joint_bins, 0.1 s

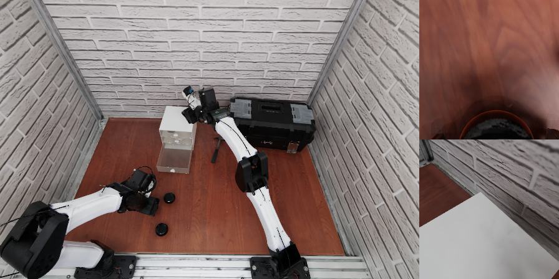R joints 26 150 152 -33 -17 -10, 604 49 206, 61 62 -49, 72 -70 0, 44. L joints -25 78 33 -30 -3 -9, 224 203 17, 25 -8 -97, -28 -96 0, 71. Camera -116 -48 884, 63 -1 -78, 1 -100 1

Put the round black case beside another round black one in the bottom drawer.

128 128 128 128 128 128 127 128 128 128 128 128 128 185
